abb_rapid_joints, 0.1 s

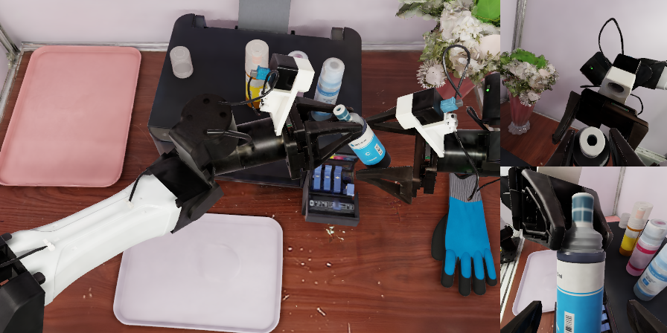R joints -4 81 74 -57 -71 -62, 298 -171 297, 23 93 -29, 97 -25 -2, 80. L joints -45 100 72 37 34 -23, 307 -130 351, 18 -98 12, -94 -13 33, 32. Camera -4 1 830, 46 -1 -89, -1 -100 0
T_ROB_R: MoveAbsJ [-3.6,80.5,73.9,-57.1,-70.8,-61.8], vmax, fine, tool0;
T_ROB_R: g_MoveTo 79.9;
T_ROB_L: MoveAbsJ [-44.9,100.0,71.9,37.0,34.5,-23.3], vmax, fine, tool0;
T_ROB_L: g_MoveTo 32.2;

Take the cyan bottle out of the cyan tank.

T_ROB_R: MoveAbsJ [-3.6,80.5,73.9,-57.1,-70.8,-61.6], vmax, fine, tool0;
T_ROB_R: g_MoveTo 80.8;
T_ROB_L: MoveAbsJ [-44.9,100.2,71.9,38.2,34.3,-23.4], vmax, fine, tool0;
T_ROB_L: g_MoveTo 16.4;
